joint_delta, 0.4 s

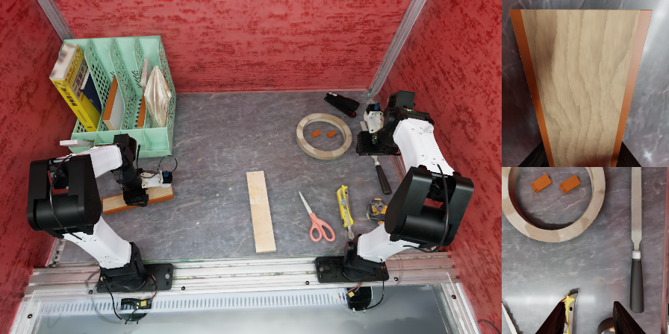R joints -17 85 68 -52 -7 -15, 325 -386 153, 37 -1 -93, -1 -100 0, 40. L joints 6 95 49 -44 0 80, 257 330 18, 0 0 -100, -97 -25 0, 52. Camera -164 -1 848, 53 -3 -85, -4 -100 1

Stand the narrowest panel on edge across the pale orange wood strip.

R500500500500500500501 L489446584365501461459
